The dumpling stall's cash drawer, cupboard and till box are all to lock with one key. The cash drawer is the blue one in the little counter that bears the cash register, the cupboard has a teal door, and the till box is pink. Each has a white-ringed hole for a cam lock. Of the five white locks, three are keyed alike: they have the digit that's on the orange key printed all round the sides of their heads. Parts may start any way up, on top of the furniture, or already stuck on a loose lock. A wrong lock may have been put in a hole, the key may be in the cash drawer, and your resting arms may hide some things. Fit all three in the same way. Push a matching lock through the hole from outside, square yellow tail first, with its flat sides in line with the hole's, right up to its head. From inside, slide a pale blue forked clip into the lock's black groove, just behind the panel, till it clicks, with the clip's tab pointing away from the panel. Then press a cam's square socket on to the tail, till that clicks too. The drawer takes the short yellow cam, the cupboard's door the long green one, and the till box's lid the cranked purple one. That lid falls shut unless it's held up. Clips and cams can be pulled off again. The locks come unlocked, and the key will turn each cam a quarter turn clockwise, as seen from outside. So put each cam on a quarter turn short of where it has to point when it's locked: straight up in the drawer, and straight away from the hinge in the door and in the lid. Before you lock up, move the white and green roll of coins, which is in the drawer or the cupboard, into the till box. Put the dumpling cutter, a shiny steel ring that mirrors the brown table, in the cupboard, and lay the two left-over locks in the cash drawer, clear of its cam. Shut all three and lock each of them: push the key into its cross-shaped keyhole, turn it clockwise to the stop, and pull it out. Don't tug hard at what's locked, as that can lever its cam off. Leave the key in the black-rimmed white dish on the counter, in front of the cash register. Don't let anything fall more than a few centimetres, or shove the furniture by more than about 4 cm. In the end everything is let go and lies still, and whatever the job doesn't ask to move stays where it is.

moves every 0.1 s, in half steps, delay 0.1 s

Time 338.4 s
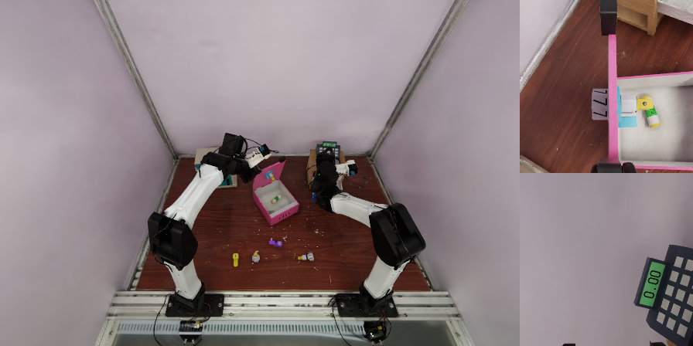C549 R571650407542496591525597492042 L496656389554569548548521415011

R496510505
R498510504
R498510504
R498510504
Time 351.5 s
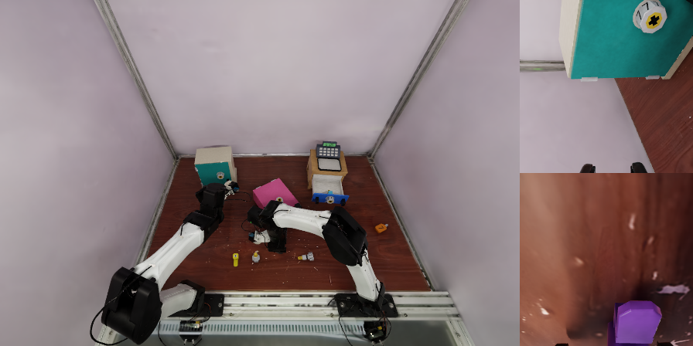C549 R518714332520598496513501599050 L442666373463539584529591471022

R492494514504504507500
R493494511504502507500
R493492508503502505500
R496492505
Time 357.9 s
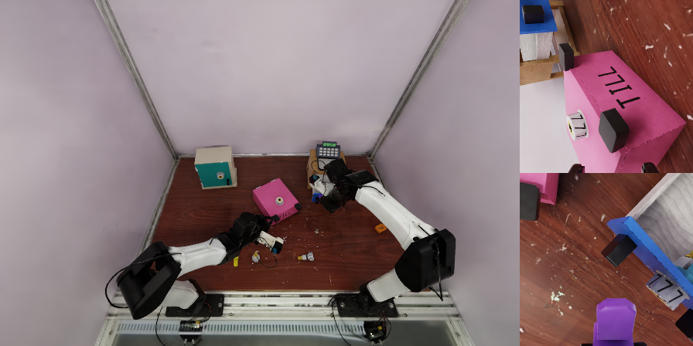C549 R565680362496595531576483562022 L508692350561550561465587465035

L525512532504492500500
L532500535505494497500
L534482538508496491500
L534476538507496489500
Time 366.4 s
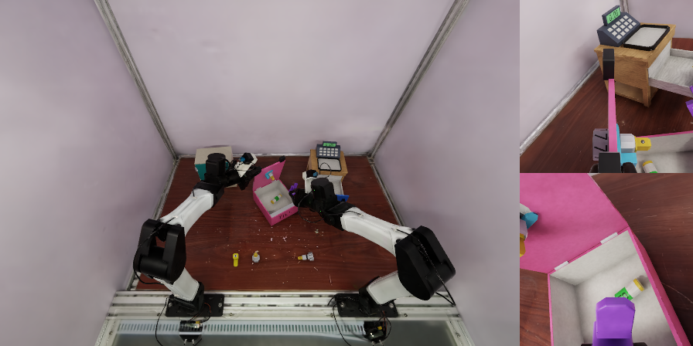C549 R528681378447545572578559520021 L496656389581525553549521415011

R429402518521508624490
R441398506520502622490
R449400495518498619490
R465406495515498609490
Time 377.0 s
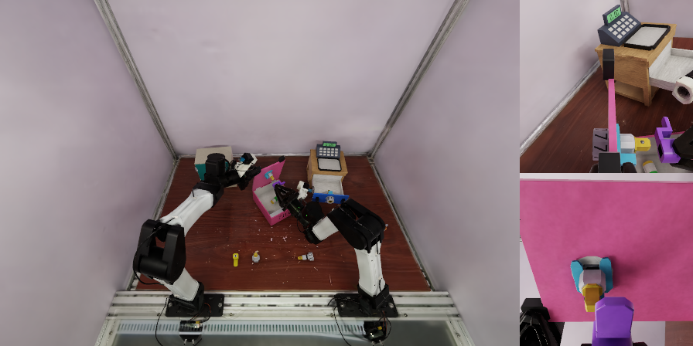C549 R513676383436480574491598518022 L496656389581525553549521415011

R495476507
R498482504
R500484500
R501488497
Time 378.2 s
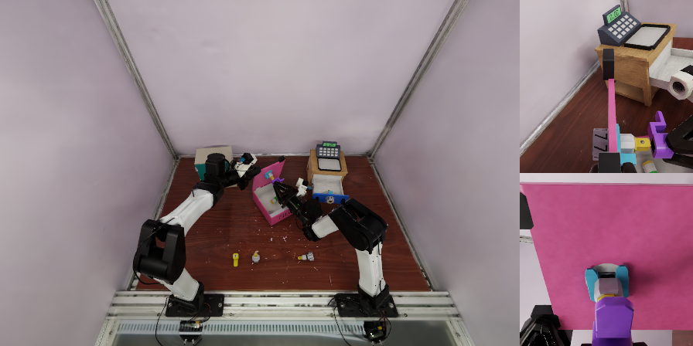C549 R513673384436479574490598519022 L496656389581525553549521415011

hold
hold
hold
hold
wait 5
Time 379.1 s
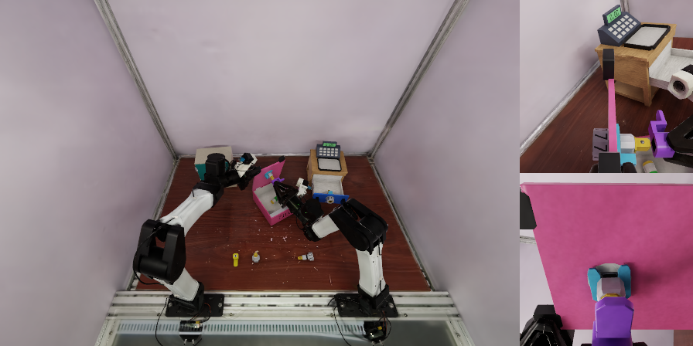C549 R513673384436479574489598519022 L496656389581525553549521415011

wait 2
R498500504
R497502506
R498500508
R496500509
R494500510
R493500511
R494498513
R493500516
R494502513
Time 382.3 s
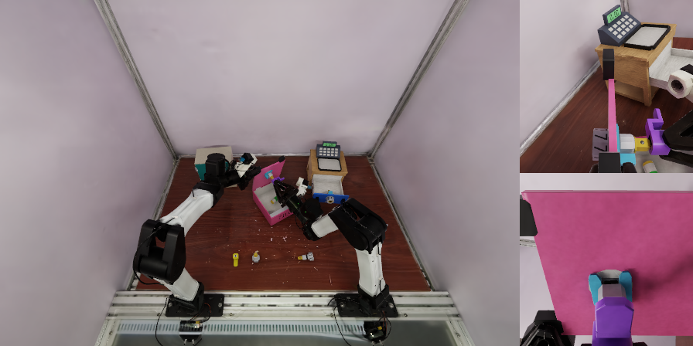C549 R513673385438478575489598519022 L496656389581525553549521415011

R498500497
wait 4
R496498498
R495498496
R495498496
R495498496502498499490
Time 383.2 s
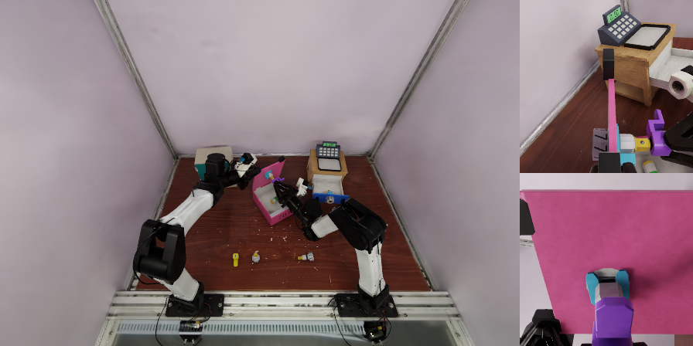C549 R513673385437478575489598519022 L496656389581525553549521415011

R496498498
R496498498
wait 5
L497504495507496505490
L494508490512492509490
L494508490512492509490
L494508490509494508490
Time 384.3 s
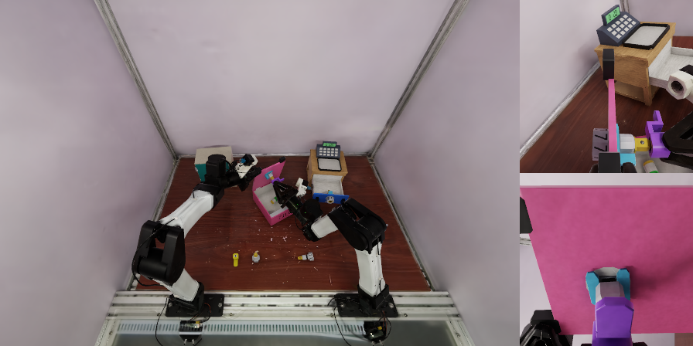C549 R513673385437478575489598519022 L497656387580525554548525416011

L493508492507494508490
L492510493506494506490
L496504498502498503490
L499498503499500498490
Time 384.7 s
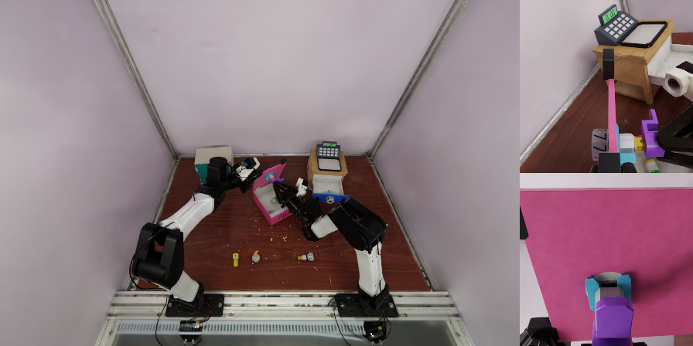C549 R513673385437478575489598519022 L497656386580525555548528417011

L499498505
L499498505
L499498505
L499498505
L499498505
L499498505
L500498504
L499498503
hold
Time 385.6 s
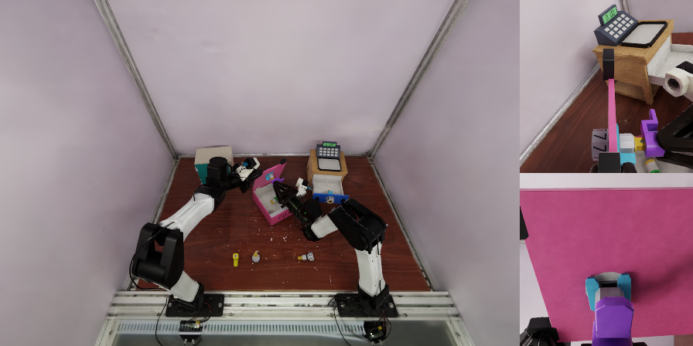C549 R513673385437478575489598519022 L497656386580525555548528417011

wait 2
R498496504502498503490
R495492507504496507490
R491496512505496509490
R491498517505496509490
R495494515504498507490 L503498498499502498490
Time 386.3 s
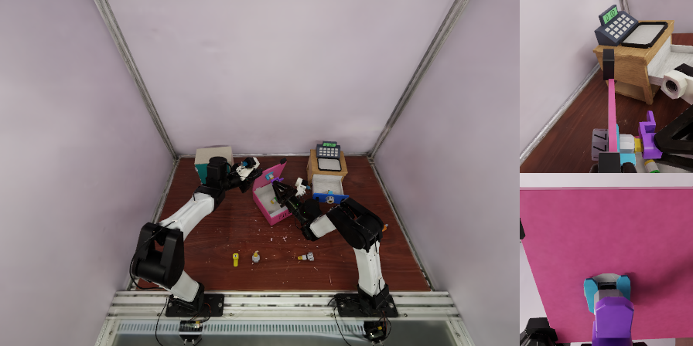C549 R511673386437475574487597522022 L497656386580525554548527417011

R497494511 L506500494
R501494509 L508500491499506498490
R502494508500500504490 L512500488497508499490
R502496508 L512500488499508498490
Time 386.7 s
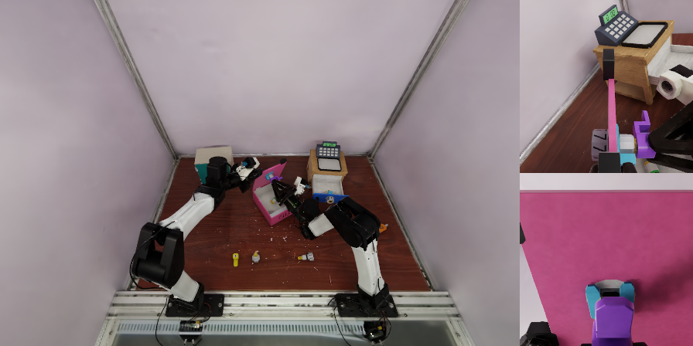C549 R511673387438474574486596523022 L497656387580525554548527417011

R502496508 L512500488499508498490
R501498506498498504490 L509500492499504498490
R500500504 L504500495
R500502504 L503498498500502500490
R499504503 L500498500500500500490
R499504503
R499504503
R499504503
R499504503
R499504503
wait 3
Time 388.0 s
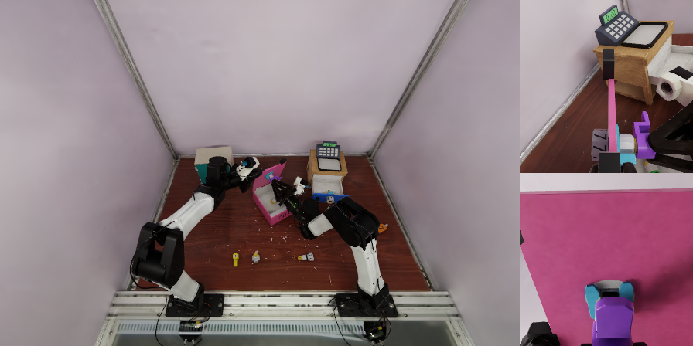C549 R511673387438473574485596522022 L497656387580525554548527417011

hold
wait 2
R500502500499498498534
R500502500499498498534
R500504500499498498527
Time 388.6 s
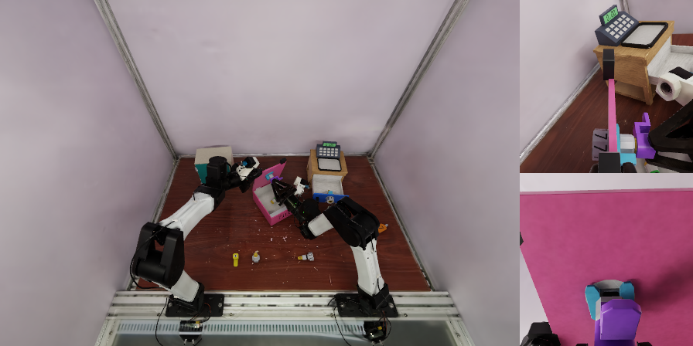C549 R511672387437473573484596522053 L497656387580525554548527417011

R501504502
R503504501
R503504501
hold
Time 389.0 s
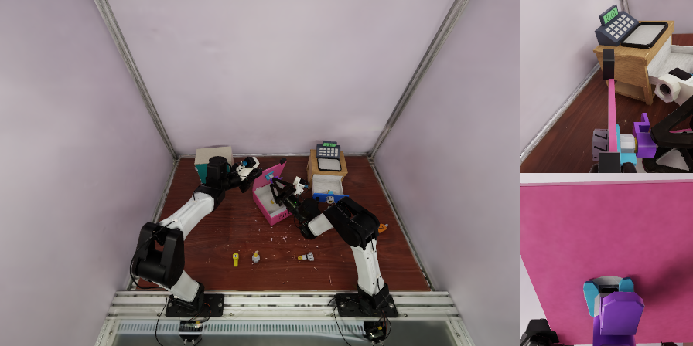C549 R510673386436474572485596521054 L497656387580525554548527417011

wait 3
R511510487499502494500
R522518474499502487500
R525520472503504473500
R525502476513504462500
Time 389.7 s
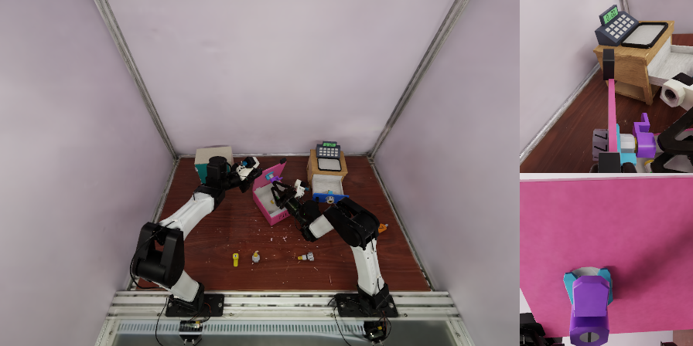C549 R512678384435480573489598517054 L497656387580525554548527417011

R543482491512510454500
R564486499506514446500
R588464516494524462500
R600442532486528480500
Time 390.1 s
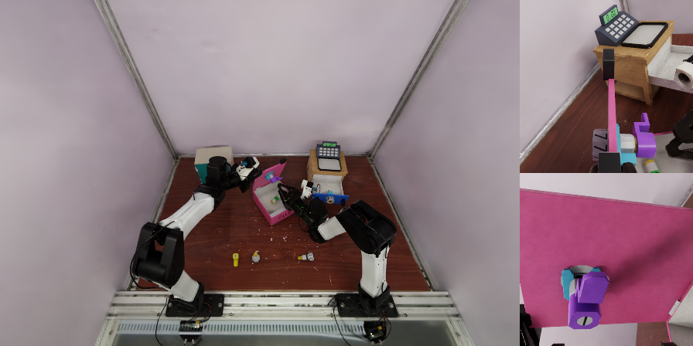C549 R521676384437493578512598518054 L497656387580525554548527417011

R606436535482532492500
R612442534480534498500
R602450528483530503500
R591450526487528505500
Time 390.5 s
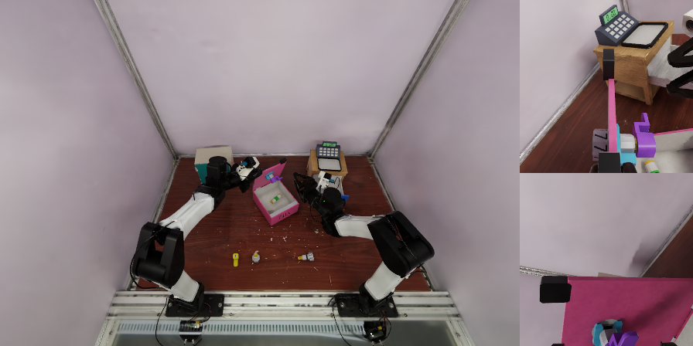C549 R538666389450500587516598509054 L497656387580525554548527417011

R568450518496522505500
R551446512503516505500
R525464507502508503500
R505482504501500502500
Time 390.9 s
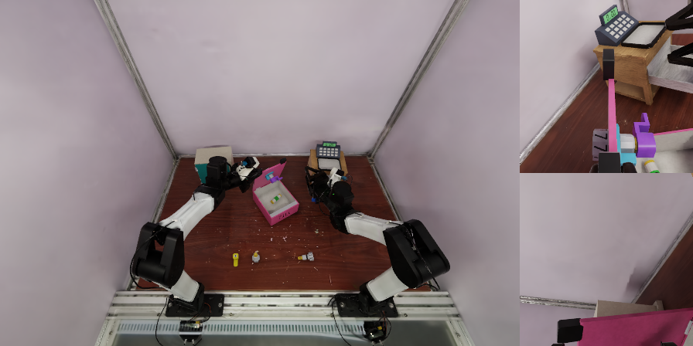C549 R547662392458503591515599504054 L497656387580525554548527417011

R498484501
R498480501
R499478503
R499478503
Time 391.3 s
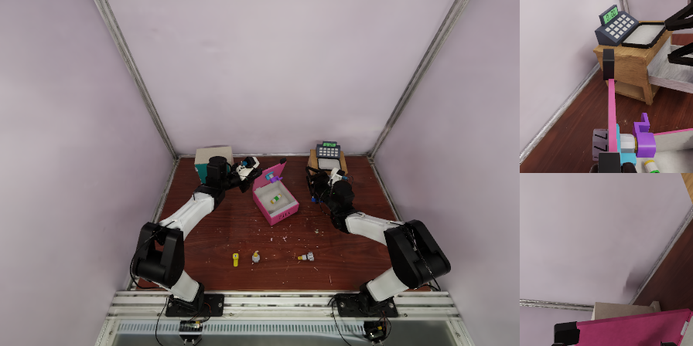C549 R547663392458504591515599503054 L497656387580525554548526417011

R499476503
R499476503
R499480503
R500484500
R502490499
R502490499
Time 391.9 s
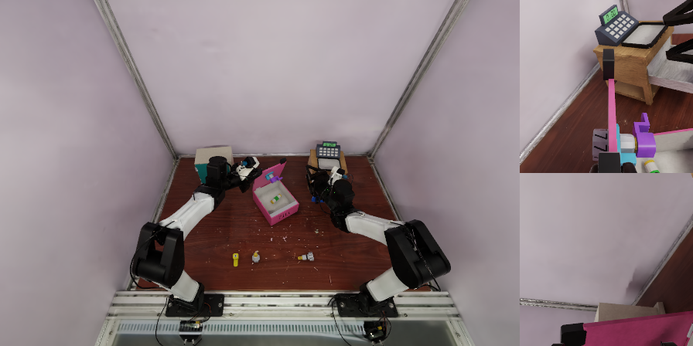C549 R547662392458503591515599504054 L497656387580525554548526417011

R502492499
R502492499
R501492497
R501492497
R501492497
R500496500
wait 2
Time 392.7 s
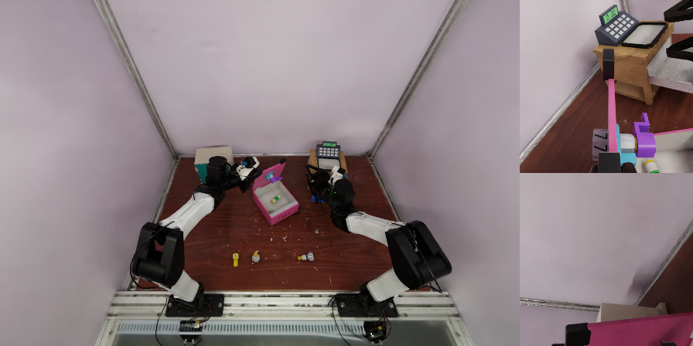C549 R547661392458502591515599505054 L497656387580525554548526417011

hold
L500500500500500500514
L500500500500500500505
hold
L487504510501494502500
L481506516502490503500
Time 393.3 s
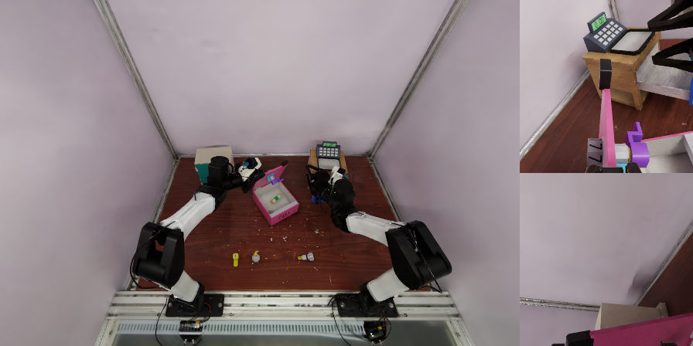C549 R547661392458502591515599505054 L500656384583524550545525414016

L485506514502490503500
L486506513502490503500
L498512492513496511500
L512516470526502517500
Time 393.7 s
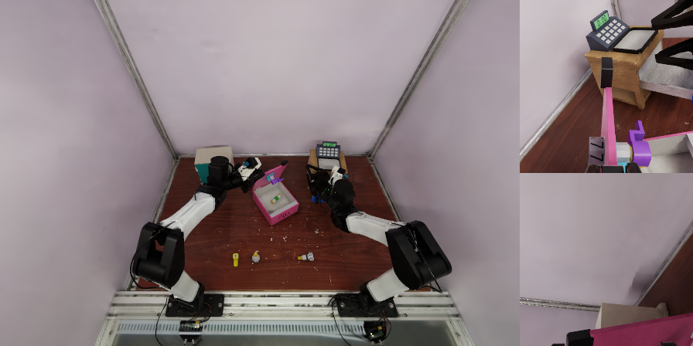C549 R547660392458502591515599505054 L499656385582525552546527415016

L521522453531508521500
L528526449533512525500
L529528451537514527505
L527536452539514531505
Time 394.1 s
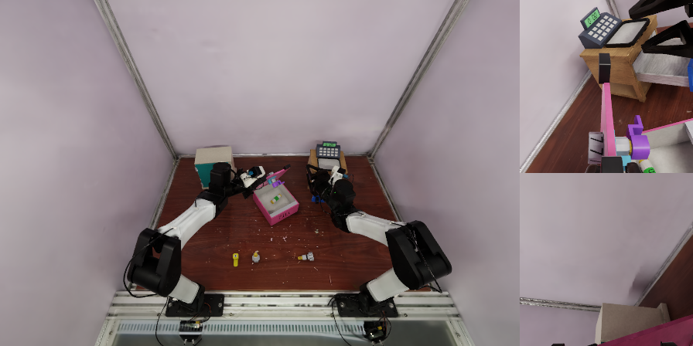C549 R547660392458502591514599505054 L502658378581526552539542418018

L530544448543516538506
L531550445547516542500
L532568447545516546500
L531586450543516549500
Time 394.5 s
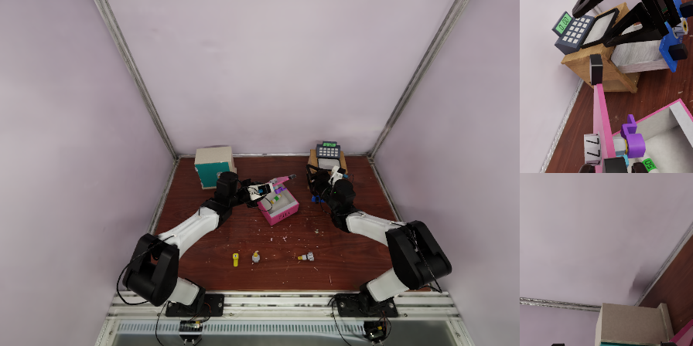C549 R547660392458502591514599505054 L507665369581531550522563426023

L528588456543514549500
L522584459545512550500
L517580465545510550507
L514578469547508549507
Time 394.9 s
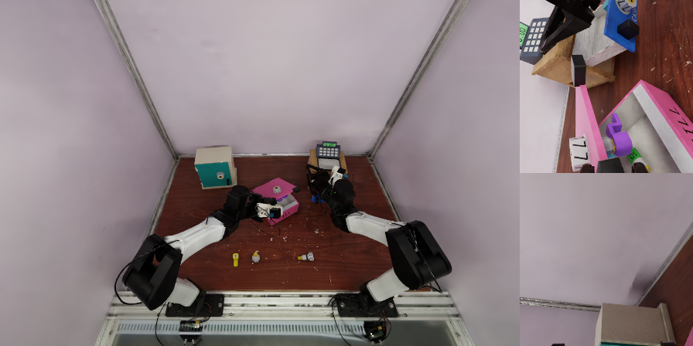C549 R547660392458502591515599505054 L512676362577540550502577436025

L513578474543508547508
L513578479541506546505
L510576485535504540500
L506570487527504535500
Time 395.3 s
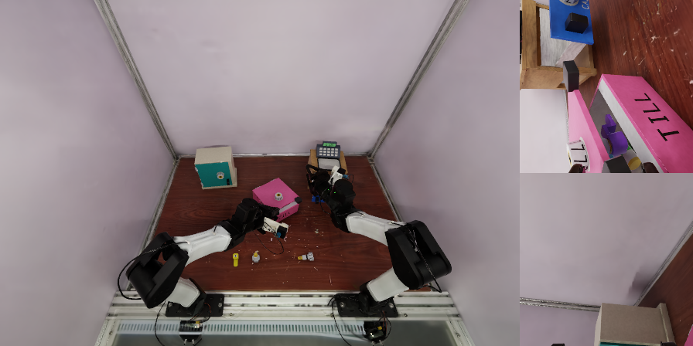C549 R547660392458502591515599505054 L515688356569548554477586454034

L505562493526502529500
L504556495524502525500
L505554493517504520500
L503554489510504517500
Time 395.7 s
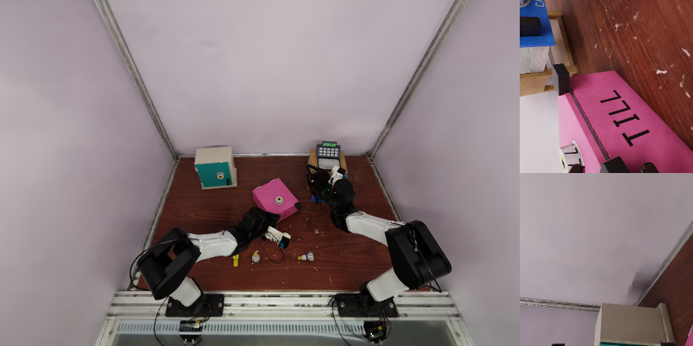C549 R547660392458502591515599505054 L516697354563551558465586463034

L502526503506500506500
L498508517503494498500
L497504515
L502506508
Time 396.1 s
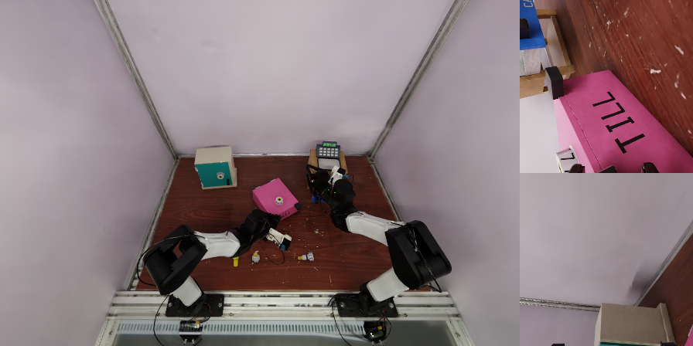C549 R547660392458502591515599505054 L517697355562550560464587466034

L501510506
L500512504
L500512504
L500512504
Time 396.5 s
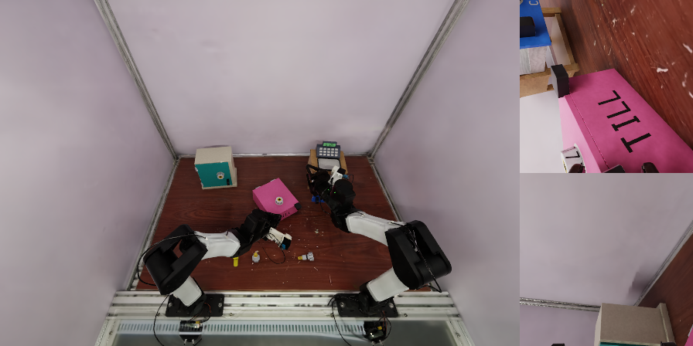C549 R547660392458502591515599505054 L517697356562549561464587466034

L499510503
L499506503
hold
hold
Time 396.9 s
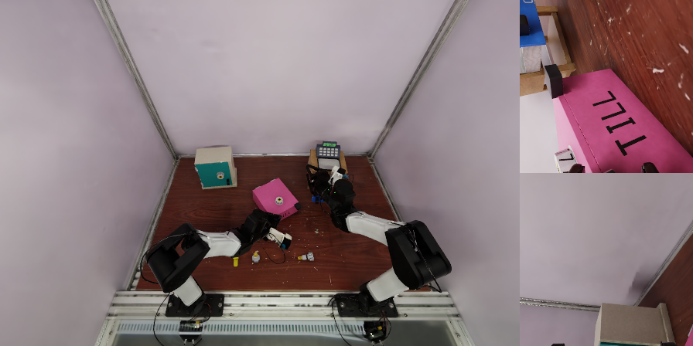C549 R547660392458502591515599505054 L517698356562550561465587465034

hold
hold
R476518491498492480500 L476508475495502507500
R453536483496486461500 L453514451489502513500
R435554475493476437500 L451492443491504508500
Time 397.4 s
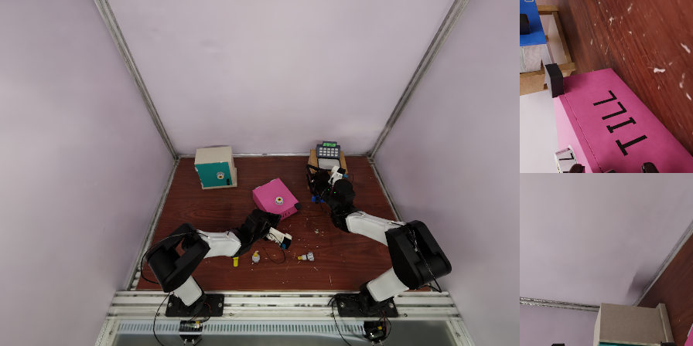C549 R546661392457504590519598505054 L515699355562551560464586464034

R421568467491470417500 L460468447494506501500
R420574461492462407500 L454470476490496499500
R420576454494458402500 L437490495482488501500
R423578448496452403490 L401504513474474503500
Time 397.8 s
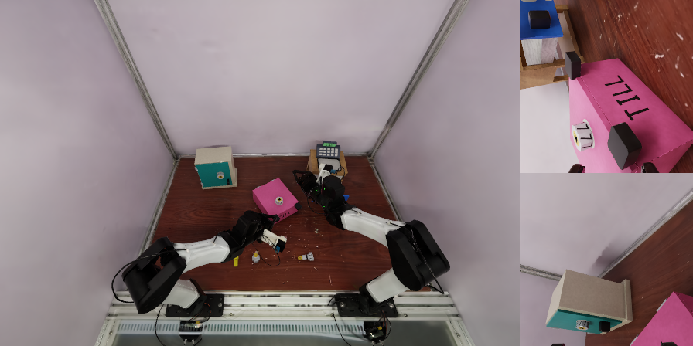C549 R532666388448522582552585510054 L508690353561549562468587463034

R426580441496448403490 L380504521470464504500
R432584435499444406494 L368488524472458500500
R436582431500440408500 L366476525476454495500
R439578427503436410500 L360466526481448495500
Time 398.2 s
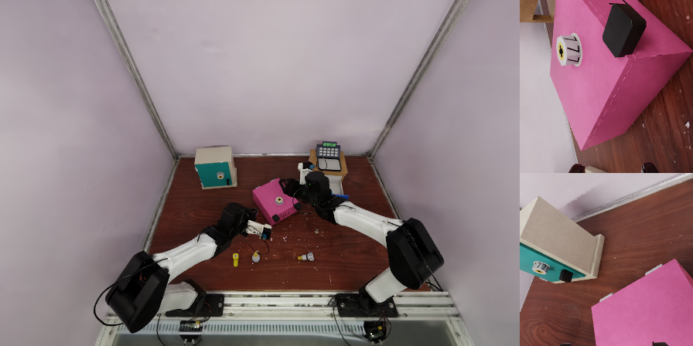C549 R519673381442544569577556529044 L487688360544556570480583447034

R441572423504432412500 L356462523483444494500
R447568420505428416500 L355460517486444492500
R453566419507426420500 L356458512488444491500
R463566420509426421500 L360458503491446492500
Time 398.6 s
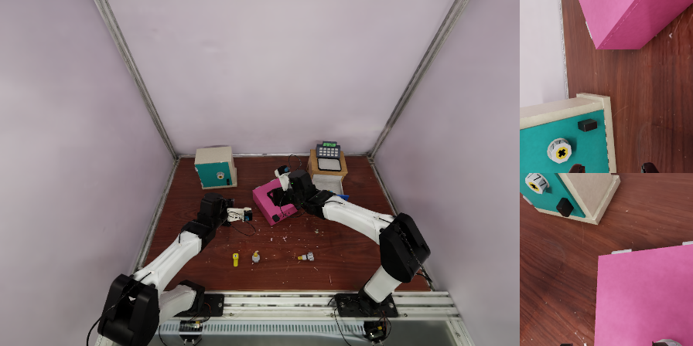C549 R507678373442563552578524558044 L462680367522557579503581441034

R470566420509428421500 L367456499492448491500
R473562418511424424500 L387458492495456491500
R473558418511420427500 L402460490498462492500
R476556415511416431500 L433466488501474495500
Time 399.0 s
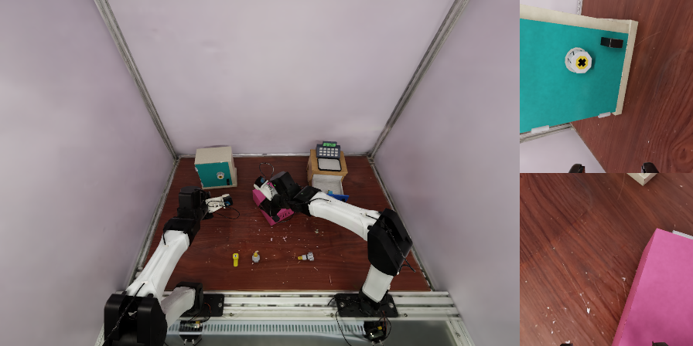C549 R498684363448577537555497584044 L441673369502557582523580444034

R477554414510414434500 L453470490502482496500
R480552410508412438500 L477480497502490499500
R482550409509410439500 L491486505503496501500
R484548410508408442500 L498492504
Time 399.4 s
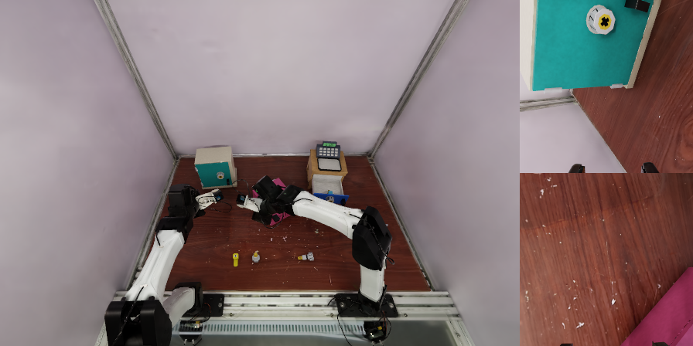C549 R489688353457587524514480597044 L435670369496556583528580447034

R488550408507406445500 L501496502
R492550407507406448500 L500492500
R497548407507404448500 L500490500
R500546408506402450500 L500490500
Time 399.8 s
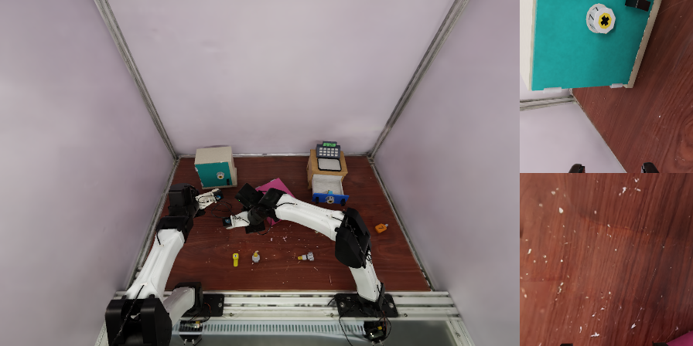C549 R482693342466593513466475591044 L435671369496556583528580447034

R502544408506402450500 L500490500
R508546410504402451500 L500490500
R513546411504400451500 L500490500
R519546413505400453500 L500490500
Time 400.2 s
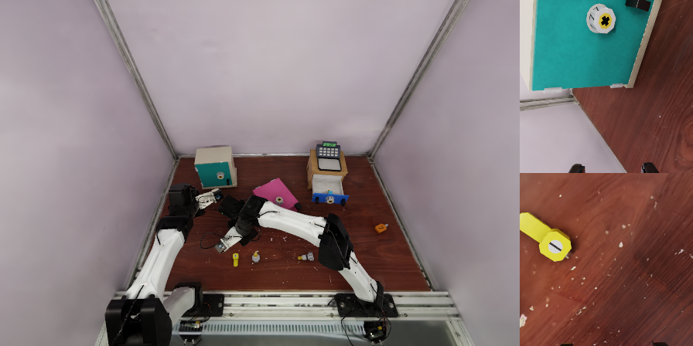C549 R474696332476597507426477563044 L435670370496556583528580447034

R524546414505400453500 L500494500
R525544420503404454500 L502496499
R525542428504408456500
R529540439505422460500
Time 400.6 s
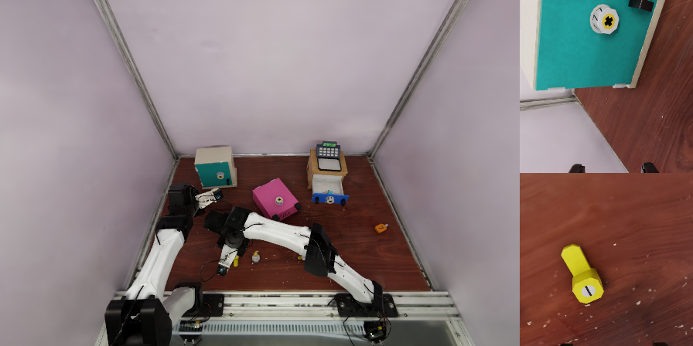C549 R469701322485599505404485522044 L434669370496555583528580448034

R536538447503434461500
R536532458501452467500
R532528467500468472500
R542526480495484475500
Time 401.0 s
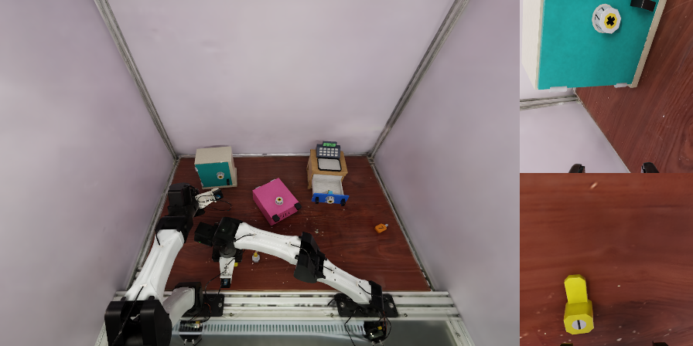C549 R467704316490599506401490496044 L434669370496555583528581448034

R545522490490498478500
R544518493488500479500
R544518488488500479500
R543518487491500480500
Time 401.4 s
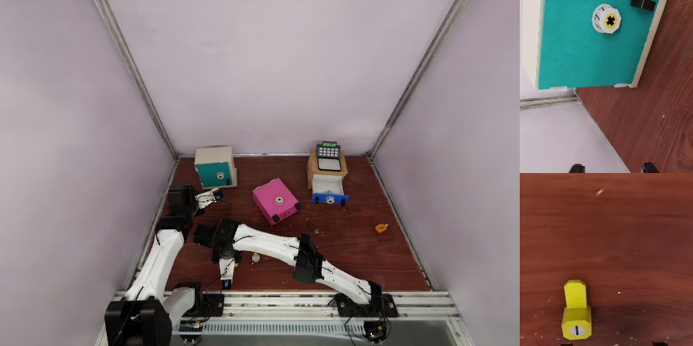C549 R467705316491599505401491495044 L434669370496555583528581448034

R542518485491498480500
R541518483491498480500
R539516484491498480500
R538514485492498482500
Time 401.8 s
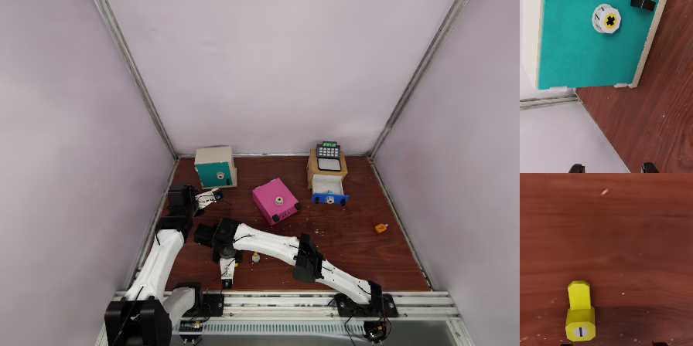C549 R468705316493600504400493495044 L434669370496555583528581448034

R532514488494498485500
R521510492496498489500
R511504496499500494500
R502494499
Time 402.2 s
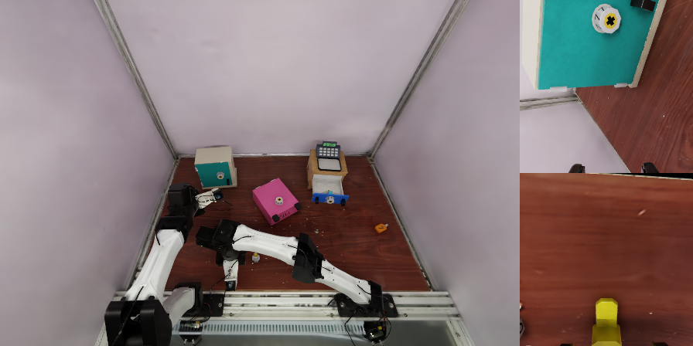C549 R472707314500600501400500495044 L434669370496555583528581448034

R498494501
R497496502
R497496502
R498496501
R497496502
R497496502
R497494502
R497496502
R497494502
R497494502
R497494502
R497494502
R497494502
R497496502
R498496501
hold
